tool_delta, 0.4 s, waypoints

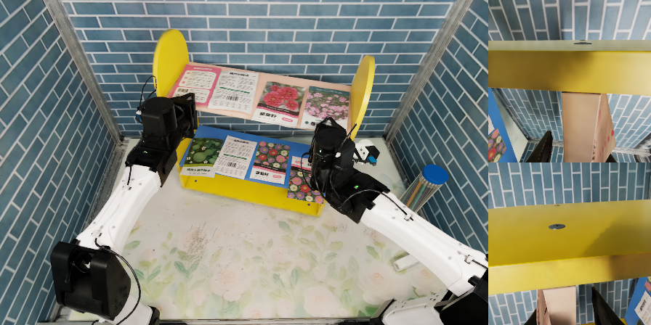R 212 488 524, 22 10 97, -5 99 -10, 38. L -138 486 616, 21 11 97, 2 -99 11, 37. Camera 882, 1 77 64, 100 -1 0

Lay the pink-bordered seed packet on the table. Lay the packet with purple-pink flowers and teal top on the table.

R499527487497497495499 L502468488504501499499
